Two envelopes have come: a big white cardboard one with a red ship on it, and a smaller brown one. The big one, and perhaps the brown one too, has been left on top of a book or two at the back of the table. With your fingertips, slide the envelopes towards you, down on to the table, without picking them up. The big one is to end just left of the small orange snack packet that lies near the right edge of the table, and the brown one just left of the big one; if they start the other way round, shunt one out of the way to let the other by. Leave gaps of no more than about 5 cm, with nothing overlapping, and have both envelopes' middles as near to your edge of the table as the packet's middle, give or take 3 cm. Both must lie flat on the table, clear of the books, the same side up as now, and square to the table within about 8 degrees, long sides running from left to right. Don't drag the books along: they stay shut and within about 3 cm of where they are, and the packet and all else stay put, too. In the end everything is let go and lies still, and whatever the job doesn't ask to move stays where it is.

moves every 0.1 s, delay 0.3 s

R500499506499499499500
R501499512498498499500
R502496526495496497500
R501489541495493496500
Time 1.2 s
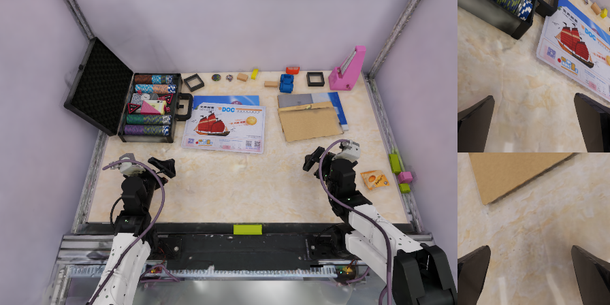C561 R576719364507542591592532478089 L438711359503527596582444513089

R498482543499492496500
R496481546500490496500
R496480546500489496500
R498481553498489495500
R498485542498491495500
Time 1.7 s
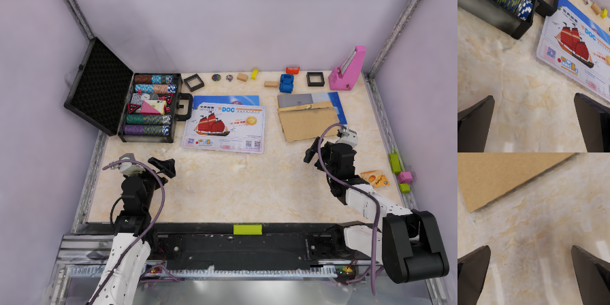C561 R579721373507553585594526476089 L438711359503527596582444513089

R498491538495490495500
R498495536493490494500
R500496544491489494500
R501497535493491495500
R501498532492491495500
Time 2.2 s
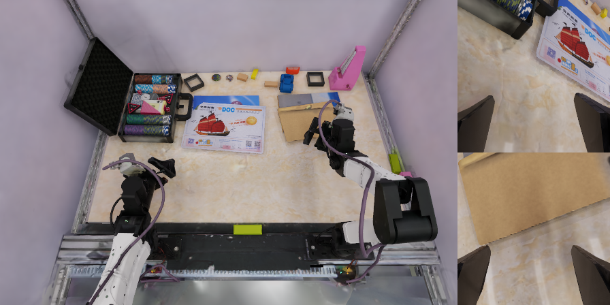C561 R578717390501556583597521485089 L438711359503527596582444513089

R500500532491491494500
R501499541490490494500
R500500533492491495500
R501503530491491495500
R501504530490491494500
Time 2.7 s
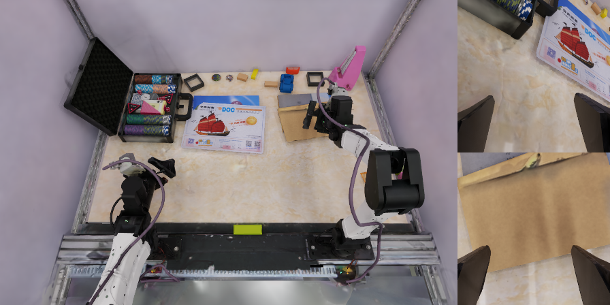C561 R579715409497564577599514492089 L438711359503527596582444513089

R501504539490490494500
R501504531492491495500
R502508527490491495500
R502510527489491494500
R502509537489490494500
